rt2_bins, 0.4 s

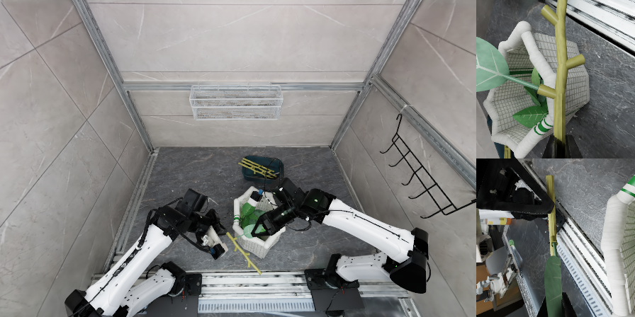R 110 2 240, -24 74 -63, 46 -49 -74, 7. L 133 113 205, 5 -66 -75, -46 65 -61, 9. Camera -127 77 902, 65 -3 -76, -4 -100 1

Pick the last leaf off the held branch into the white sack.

0 129 122 135 127 127 129 255 129 129 126 130 128 129 255
